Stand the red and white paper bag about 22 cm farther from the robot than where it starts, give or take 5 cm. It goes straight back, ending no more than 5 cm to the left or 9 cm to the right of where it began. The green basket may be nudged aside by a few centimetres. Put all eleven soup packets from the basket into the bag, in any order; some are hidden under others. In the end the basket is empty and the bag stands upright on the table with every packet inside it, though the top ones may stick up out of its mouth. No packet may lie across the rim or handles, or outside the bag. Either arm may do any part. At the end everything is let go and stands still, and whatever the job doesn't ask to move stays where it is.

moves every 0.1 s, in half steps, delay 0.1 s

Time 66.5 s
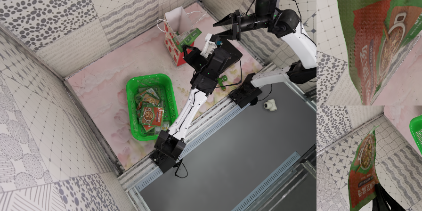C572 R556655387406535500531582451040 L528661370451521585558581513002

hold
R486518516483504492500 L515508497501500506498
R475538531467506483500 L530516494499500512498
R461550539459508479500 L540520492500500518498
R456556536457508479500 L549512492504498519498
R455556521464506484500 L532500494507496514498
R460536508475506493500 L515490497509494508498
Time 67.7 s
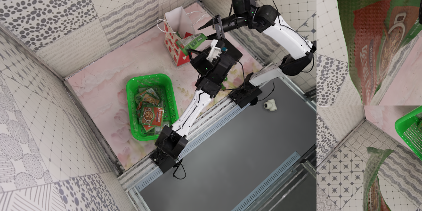C572 R544666391412547494539564434040 L534666369449517584549587512002

R490510510 L503492497
R492510509 L500496498
R492512507
R494510507
R495508505
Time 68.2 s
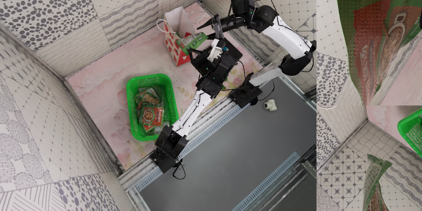C572 R543667392411546495537564432040 L535665369448516584549586514002

R497504503
hold
hold
R500500500500500498461
R500502500500500498461
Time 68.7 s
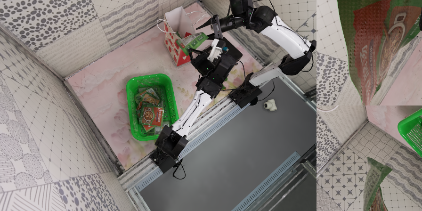C572 R543667393411546495537563431029 L535665369448516584549586514002

R500500500500500498483
hold
hold
hold
L517500467499500496540
L535502432496498491540
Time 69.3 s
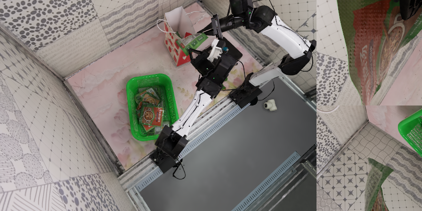C572 R542667393412546495536562431004 L535665369449516584549586514009

R500480518527496498498 L528502436498498491528
R499454535554494497498 L501496457499494494500
R495440554575492493498 L445546499491482476500
R495446564584492489498 L416588529483476455500
R495464571586492481498 L397622533476468438500
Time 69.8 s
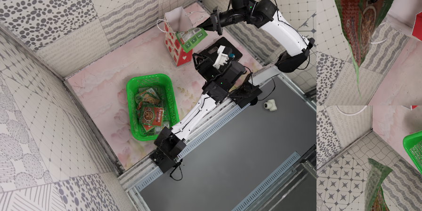C572 R541662399413549504540576449004 L538667362450521584556582513043

R494476574587492475498 L406640527473466427500
R491482580586492469498 L422644504473464425500
R490484584587492467498 L427638489473458423500
R488488585588492463498 L433626469475450425500
R488494587586492461498 L435620458475444427500
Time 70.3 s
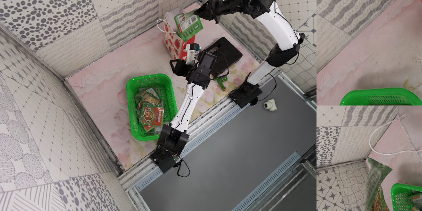C572 R538658414420554526554584494004 L519688366446553566581554523043

R485498589585492457498 L444610447474440429500
R483500590583492454498 L446600437473436433500
R480508594580490451498 L454588429474430437500
R475512597578490449498 L459580424474428439500
R483502570557494463498 L468574418473424443500
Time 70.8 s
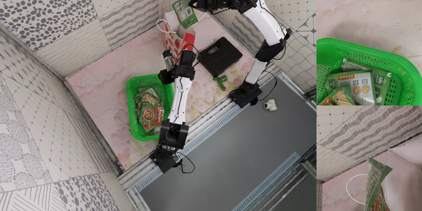C572 R534662431433558547574558535004 L507704359454580538583523551043

R494490546539498482498 L472566412472422447500
R503476523523500497498 L480556410470420449500
R505468513515502505498 L485550407470420451500
R506472509511502506498 L491540406469418455500
R505472507509504508498 L498534403466416456500
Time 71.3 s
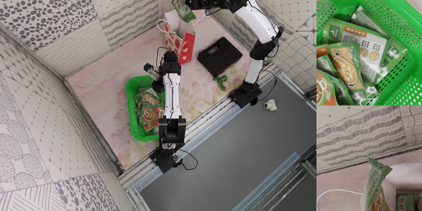C572 R532665438440558554579538547004 L500713349470595511555507583043

R505476505505504507498 L506528403462416459500
R505480503503502507498 L511522402462414459500
R506482501501502506498 L514514423467438471500
R504484499 L514506442474462480500
R503490497 L515504456476482487500
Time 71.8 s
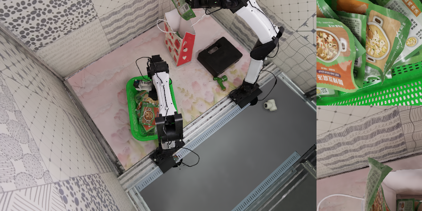C572 R532662439439555556579539548004 L498717340491599492514509599043

R502496498 L512502464479490492500
L507502467479494493500
L505502466481494494500
L504500470482496496500
L503498476488498498500
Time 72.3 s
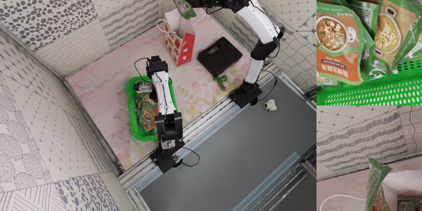C572 R532661439438554557579540548004 L500717338496599486509514599043

L502496482492498498500
L500498490
L499498496
hold
hold
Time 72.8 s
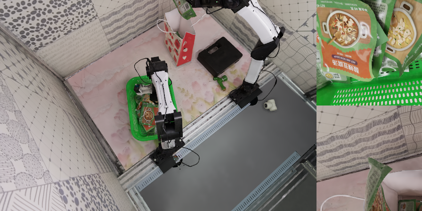C572 R532661439438554557579540547004 L500717335497598481508519598043

hold
hold
R504504499493512503498 L499534494487502495517
R508506500486526507498 L501566486473502490517
R508538502477526501498 L503592478462502486509
R505570503471522494498 L506602473459504483500
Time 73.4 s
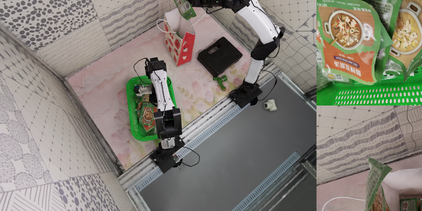C572 R534660439440554558580544541004 L500722334499596474507526596059

R495610503463512484498 L505580477474506488500
R491636504460506477498 L505560478488506491500
R486650507458502475498 L504542480497506495500
R486654509456500474498 L502536482
R481644512462500478498 L501534484
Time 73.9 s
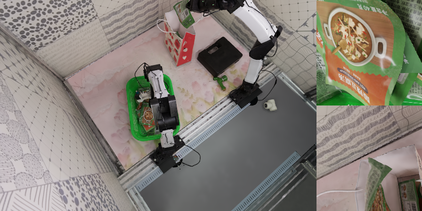C572 R534673439446566551584547528004 L500735330505590458510542590059

R477636513465498480498 L501532486
R476626509467498481498 L501532486
R472612508469498483498 L501530486506504499500
R472600506469498483498 L500520492506502499500
R472586504471498484498 L500508498506502501500
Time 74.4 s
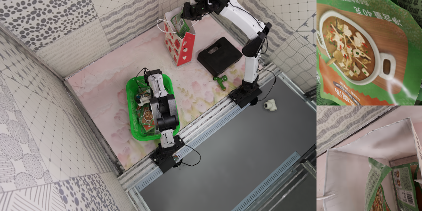C572 R530693442452579538588544519004 L500742326505590456510543590059

R486562499478498487498 L500502502506504501500
R499550494484498488498 L500500498504504501500
R508540490488500489498
R506534493490500490498 L501498496
R506534493490500490498 L501498496
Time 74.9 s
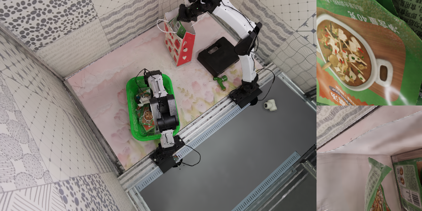C572 R527698443453582532588544517004 L500742327505590458510542590059

R506532493492500490498
R503530497494500491498
R502524498495500493498
R500518500497500495498
R500508500
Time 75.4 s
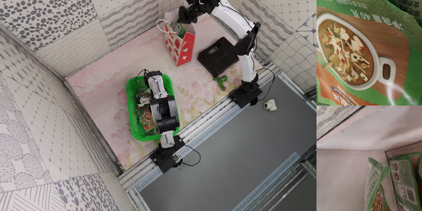C572 R528702442457585529590541515004 L500742326505591458511541591059

hold
R498496500
R498496500
R498496500
R498496500
R498496500
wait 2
R500496500
hold
R500496500500500500528 L501502504500500500460
R500496500500500500528 L502504509500500498460
R510466492503500503519 L504506511500500498460
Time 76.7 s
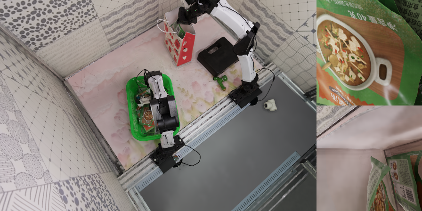C572 R528702442457585529590540515020 L500742326505591458511541591031

R522438484503500505500 L503506515500500498480
R538430457512488492500 L502496511487500501493
R551430431519476479500 L500486508475502503495
R563454407525466460500 L500474502477502503500
R568464394531456451500 L498466489481502504500
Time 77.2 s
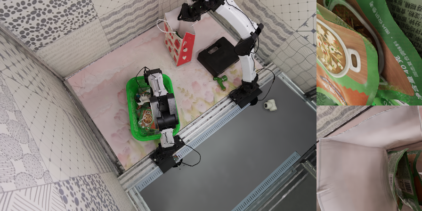C572 R530693437456584532589539522030 L499741328504589455512545589004

R574474393534454444500 L501438488500500508497
R578480400537454440500 L500414498520498512497
R564486440530468455500 L502388511538498514498
R549496473519482467500 L503378517548498516498
R537500500513494478500 L504382519548498516498
